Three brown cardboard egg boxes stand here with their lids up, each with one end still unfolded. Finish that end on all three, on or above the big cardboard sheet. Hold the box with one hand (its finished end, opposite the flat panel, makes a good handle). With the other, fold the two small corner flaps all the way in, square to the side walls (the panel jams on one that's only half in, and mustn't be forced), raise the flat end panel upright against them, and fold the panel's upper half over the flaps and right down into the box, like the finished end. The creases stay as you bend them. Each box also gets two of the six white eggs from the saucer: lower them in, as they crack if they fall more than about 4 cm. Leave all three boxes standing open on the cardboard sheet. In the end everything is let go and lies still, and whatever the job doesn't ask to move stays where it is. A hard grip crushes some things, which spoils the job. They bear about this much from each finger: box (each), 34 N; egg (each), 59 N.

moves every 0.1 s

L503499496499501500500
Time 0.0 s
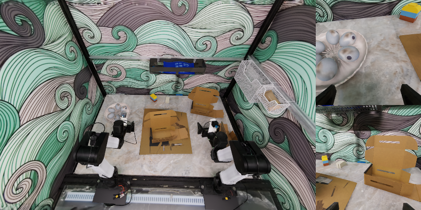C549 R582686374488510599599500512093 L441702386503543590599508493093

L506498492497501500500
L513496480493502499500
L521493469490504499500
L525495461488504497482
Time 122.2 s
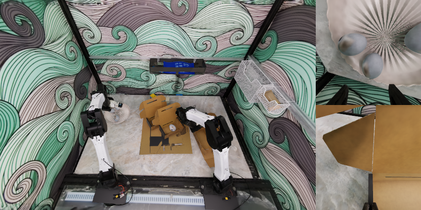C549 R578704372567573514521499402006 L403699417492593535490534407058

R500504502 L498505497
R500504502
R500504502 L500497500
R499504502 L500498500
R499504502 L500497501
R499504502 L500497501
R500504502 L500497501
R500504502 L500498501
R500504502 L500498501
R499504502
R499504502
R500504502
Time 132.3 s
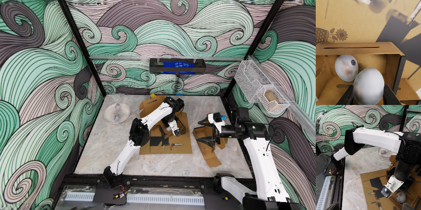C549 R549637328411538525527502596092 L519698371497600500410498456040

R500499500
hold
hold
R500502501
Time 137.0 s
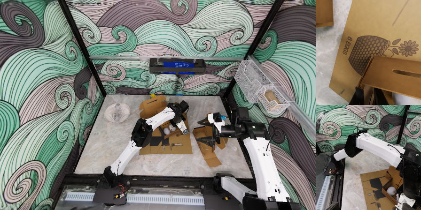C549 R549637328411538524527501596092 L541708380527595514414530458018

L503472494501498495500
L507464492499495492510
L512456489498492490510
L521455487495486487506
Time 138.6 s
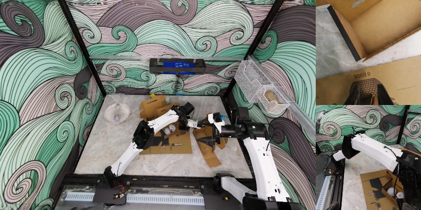C549 R549637328411538524527501596092 L556703370545589503472518406027

L530459503492474477500
L527463502492476479500
L527463504492477479500
L524463504494481481500
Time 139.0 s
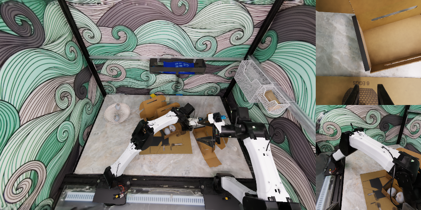C549 R549637328411538524527501596092 L561702370554584507500508400027

L522461504495482482500
L522460504496483482500
L520460502497485483519
L518461502498488485519
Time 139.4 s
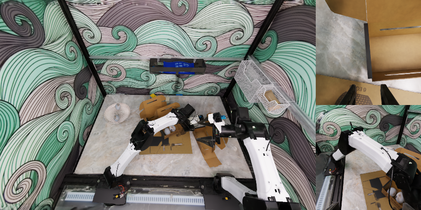C549 R549637328411538524527501596092 L563701370558581510516500401040

L516462503501492487510
L513463503503495488500
L511464503504497489500
L510465502504498490500
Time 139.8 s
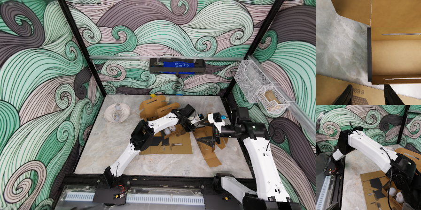C549 R549637328411538524527501596092 L564701370560579511521498402045

L511464502505499490500
L510467502505500491500
L508478501503500494500
L504492501
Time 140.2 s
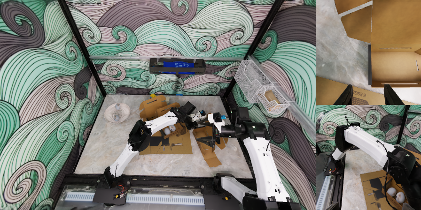C549 R549637328411538524527501596092 L567691371566573515522500402045

L501505500
L499507500
L499507500
L499507500
L499507500
L499507500
L499507501
L499507500
L499506500
L499506501
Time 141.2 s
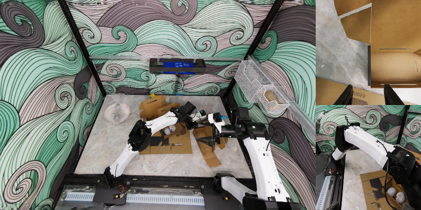C549 R549637328411538524527501596092 L567691371567573515522500402045

L499505501
L500503500
L500500500
L500498500
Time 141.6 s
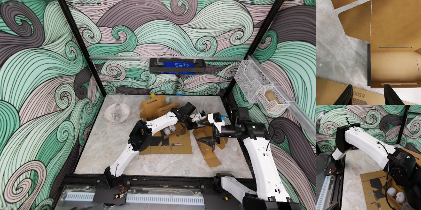C549 R549637328411538524527501596092 L567692371566574514522499402045

L500498501
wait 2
L502501500
L504504501
L509511502501500499500
L513519503
L517524503502500499500
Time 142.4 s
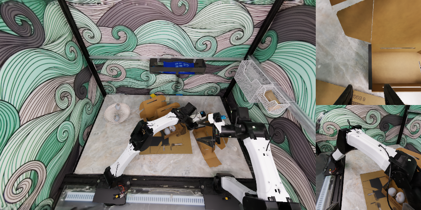C549 R549637328411538524527501596092 L569696372565574514522499402045

L521523503502499498500
L521518503503499497500
L519512504503499497500
L516508506503498497500
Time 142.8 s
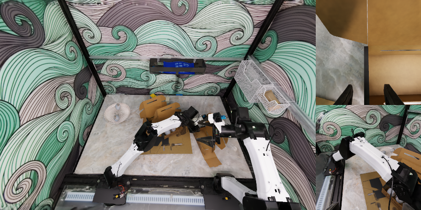C549 R549637328411538524527501596092 L573703371565575513520499402045

L513506506503498497500
L510504506503498498500
L508503504502498499500
L507501503502498499468
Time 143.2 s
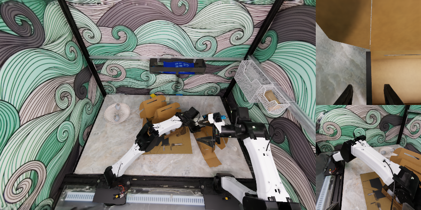C549 R549637328411538524527501596092 L576705372567573514521500402038

L505500502502498499468
L503501501501498499483
L503502501
L503502501
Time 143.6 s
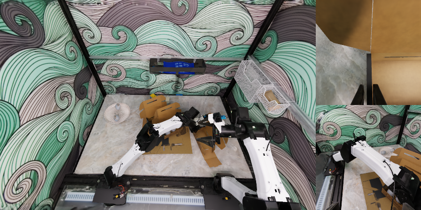C549 R549637328411538524527501596092 L576704373567573515521500402014

L502502500
L501503500501499500492
L500504500500500501492
L499502500
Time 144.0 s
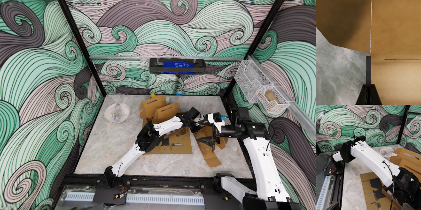C549 R549637328411538524527501596092 L577705373567572516522501402005

L499502500
L499502500
L499502500
L499500500500500501507
L499498500
L499492500
L498486500
L494476501500498500500
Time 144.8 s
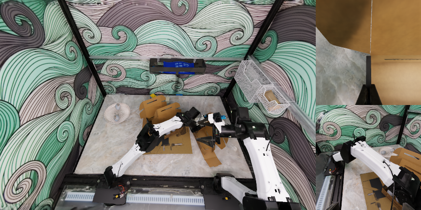C549 R549637328411538524527501596092 L577704373566573516523501403006

L490467500500496500500
L482457501500493499500
L476443502501489498500
L476441503501490497500
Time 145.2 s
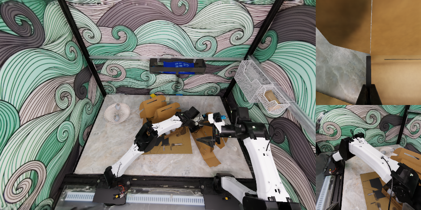C549 R549637328411538524527501596092 L572701372562576518528500404006

L475435505503488495500
L471439505502486495500
L464445506501484497500
L462444509502482496500
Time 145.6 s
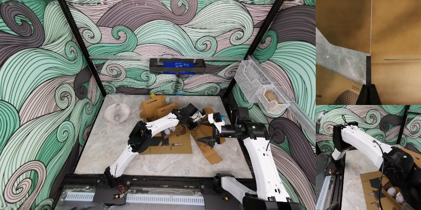C549 R549637328411538524527501596092 L565690371560576526539501408006

L458444511502480496500
L455445510502479496500
L464453509502483496500
L463457506502483496500
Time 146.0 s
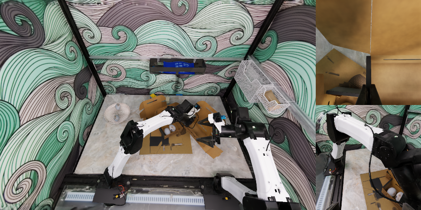C549 R549637328411538524527501596092 L555679373556575537554501416006

L459460503502482497500
L453461500501480498500
L449459498502479497500
L447460495502478496500
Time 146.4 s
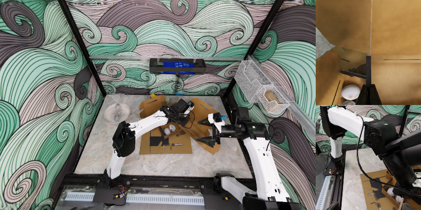C549 R549637328411538524527501596092 L544673372548575545567502425006

L447465493502478497500
L448472490502478497500
L449479487502478497500
L448484483502478497500
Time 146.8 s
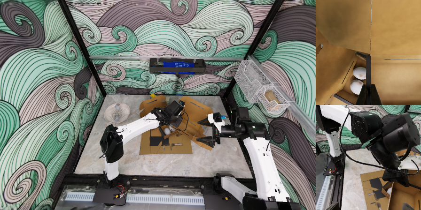C549 R549637328411538524527501596092 L529670368538575553580502440006

L461483488503483497500
L463484486503483497500
L463486482503483497500
L456491476503482497500
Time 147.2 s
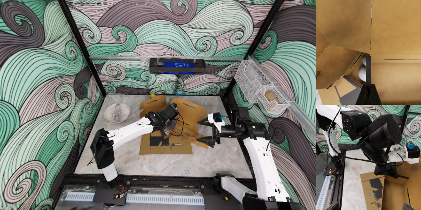C549 R549637328411538524527501596092 L519670363529575559588502453006

L462489481503484497500
R499502500 L460488482503484497500
R497505501 L459490483503483497500
R496508501 L452495478502482498500
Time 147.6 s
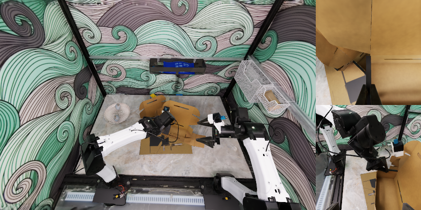C549 R549638328410538524526501597092 L509670357522575563594502466006

R496507502 L459494481502484499500
R493512505 L458494484503486498500
R490518508 L455497485503488499500
R487524510 L448502483502489499500
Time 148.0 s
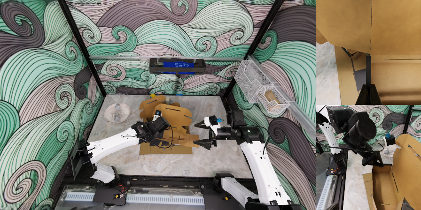C549 R545643327410537521524503597092 L498672351515575565597502476006

R491517512502503499500 L459498488503491499500
R489519515503504499500 L462498492503494499500
R485524517503504500500 L461501495502495499500
R480532517503503500500 L455505495502496500500
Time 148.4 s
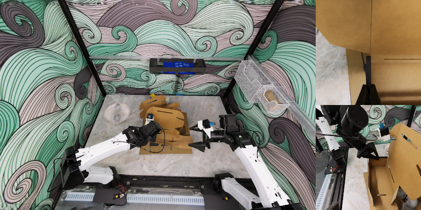C549 R540652327410538519522505597092 L487674348511575566598502482006

R485522518504504500500 L466500496502498499500
R485520521505505500500 L474500497502502499500
R483520522506505500500 L478502499502504499500
R481527520505504500500 L476505499502505499500
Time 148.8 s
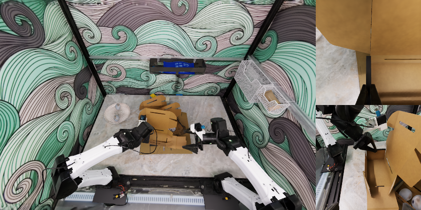C549 R535662329410539518522506597092 L478676347510575566599502483006

R484521519505505500500 L481501499502505499500
R487515520506505501500 L488498500502506498500
R488509519507505501500 L493497501502506498500
R489509517506504501500 L493498501502505498500
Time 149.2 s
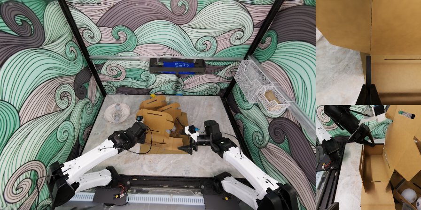C549 R530670331410540519522505597092 L474678347512575565598502480006

R491509515505504501500 L493498500503504498500
R493506514505504501500 L494497500503504498500
R494505513504504501500 L495496501503503498500
R496501511504503501500 L496495501503502498500
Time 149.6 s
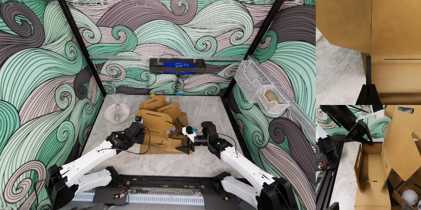C549 R528673333410539520523504597092 L472679347514575564597501477006

R496502511504503501500 L497495501503502498500
R496503510504503501500 L497495500503501498500
R495505509503503500500 L497495500503501498500
R496505509503503500500 L497494501503501498500
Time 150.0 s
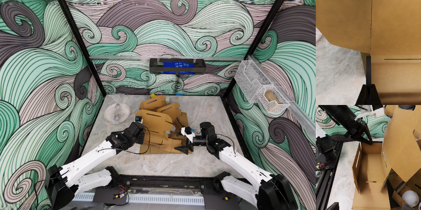C549 R527675333410539520523504597092 L472679347515575564597501476006

R497501509503503500500 L497494501503501498500
R499500509503503500500 L498495501503500499500
R499499508503502500500 L500497500
R499499507503502500500
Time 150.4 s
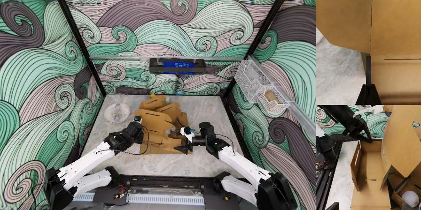C549 R526675334410539520523503597092 L472677347516573566597500476006

R500499507503502500500
R500498507503502501500
R500499506502502500500
R500499504
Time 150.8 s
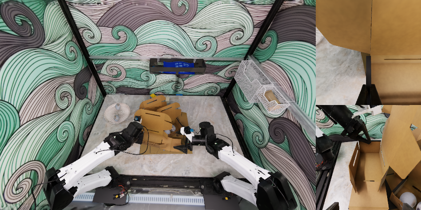C549 R526675335410538522524501597092 L471677347516573566597501476006

R500500503
hold
hold
hold
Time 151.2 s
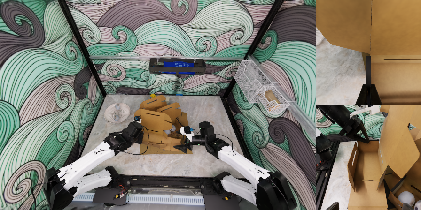C549 R526675336411538523526501597092 L471677347515573567597501477006

hold
R493504497
R485508495500500501500
R477514498
R473516504
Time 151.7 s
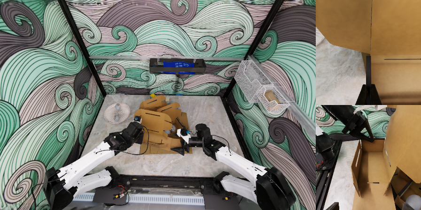C549 R521679333410539520523503597092 L471677347515573567597501476006

R481509508501503501500
R482502510503504502500
R483498511504503503500
R485499508503502502500
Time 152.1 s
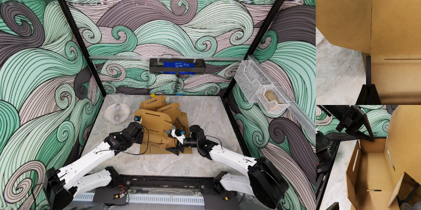C549 R515682335411539521524503597092 L471677347515573567597501476006

R488498509502502501495
R489493509503502502495
R488492509503501502491
R487491510503501502491
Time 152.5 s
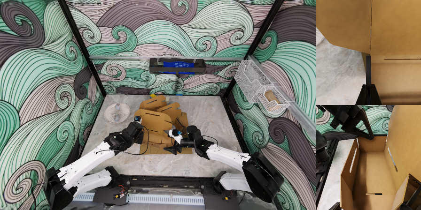C549 R512684336411540522525503597083 L471677347515573567597501476006

R490489509503501502491
R490488508503501502491
R490488508503501502491
R489489507503500502491
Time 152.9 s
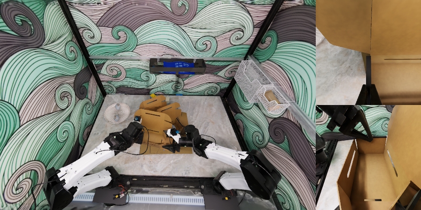C549 R510684337411540522526503597071 L471677347515573567597501476006

R489489507503500502491
R489489507503500502491
R492489507503501503491
R494489506503501503491
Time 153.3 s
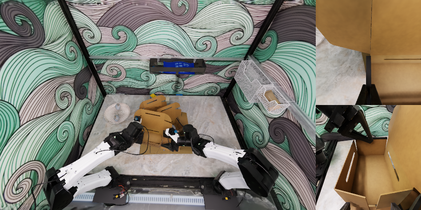C549 R508683338411540522526503597058 L471677347515573567597501477006

R496489505503501502491
R496490504503500502491
R496491504502500502491
R496491504502500502491
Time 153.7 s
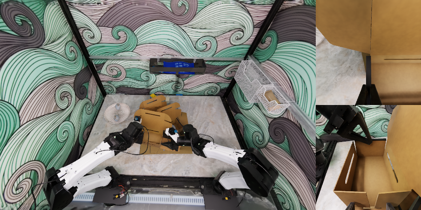C549 R507683338411539523526502597045 L471677347515573567597501477006

R497491504502500502491
R498494503502500501491
R499497501501500500491
R500500500500500500493
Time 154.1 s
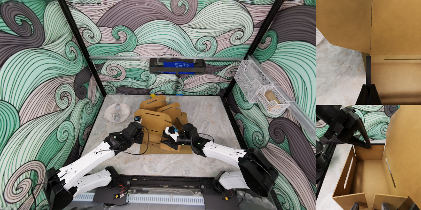C549 R507681339410538524526501597032 L471677347515573567597501477006

hold
hold
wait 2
R505499497507497499500
R509497495514495498500
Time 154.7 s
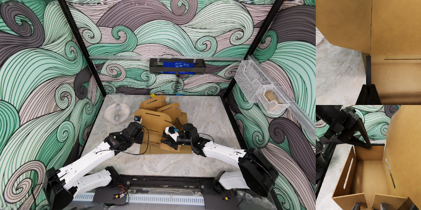C549 R507681339410537524526500597031 L471677347515573567597501477006

R523495490521492497500
R535494485525490496500
R545497483524490495495
R546503481522489494495
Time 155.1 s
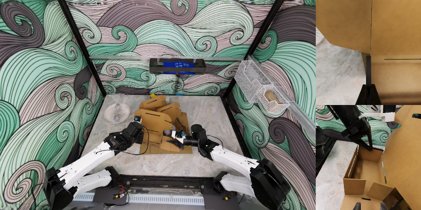C549 R517675337409532528520474595028 L471677347515573566597501476006

R544510478518489494491
R544517476515489493491
R543521474514488494491
R543522473514488494491
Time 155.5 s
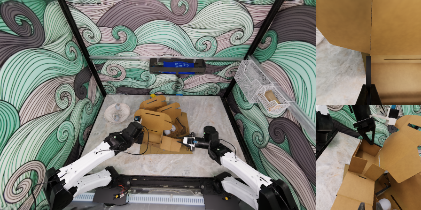C549 R531676335410530531515455588015 L471677347515573566597501476006

R529521475509489496492
R522529475509488496494
R520537477511487497500
R522541480512489497500
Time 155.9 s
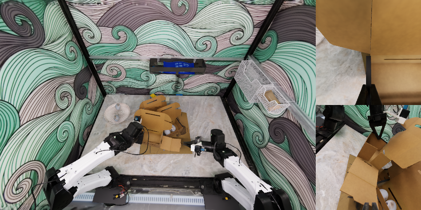C549 R540682331409530529507442581006 L471677347515573566597501476006

R511543485516489498500
R498544487519487498500
R493535491518488499500
R481521499522490499500
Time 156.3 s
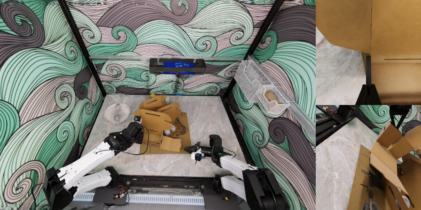C549 R541698329408531524498435576006 L471677347515573566597501476006

R470510505526491499500 L501500500
R468507507525493499500 L501500500500501500500
R468503513524498499500 L502500500
R466496516526501499500 L503500501500502500500
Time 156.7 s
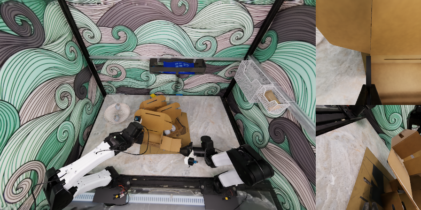C549 R532702329407530519488423563006 L471677347515573566597501476006

R468493514523501499500 L503500501
R474486515524502498500 L505500501500504499500
R479480515526503496500 L507500501500505499500
R488477507524501489500 L508501502500506499500
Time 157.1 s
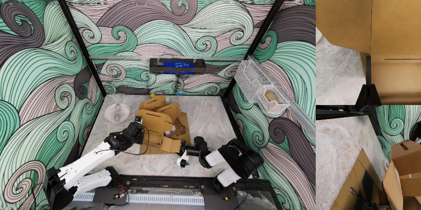C549 R520699332407527524484409539006 L472678347517574565597501474006

R498475500521501483500 L510502503501506499500
R504484497511502476500 L511504503501506498500
R506502494501502469500 L511508503501506498500
R509529491490503463516 L509512503501505499500
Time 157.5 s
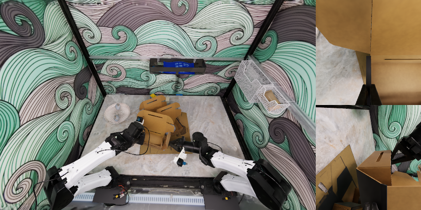C549 R516683333410532530473406519009 L474679347521574564595499470006

R515544489486504460516 L508515503501505500500
R519547487485504461527 L507516504502504500500
R521543488486503462519 L506516504502504499500
R523538488487502463528 L506517504502503499500
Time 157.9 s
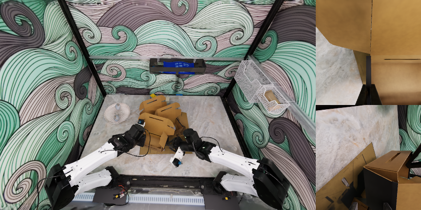C549 R516690331426562527445422529043 L475686347521575562595500467006

R524533488487501465519 L506517504503503498500
R527525487487500465527 L505517505503502498500
R529519486487499466518 L505516505503502498500
R528509485487498466521 L505514506503502498500
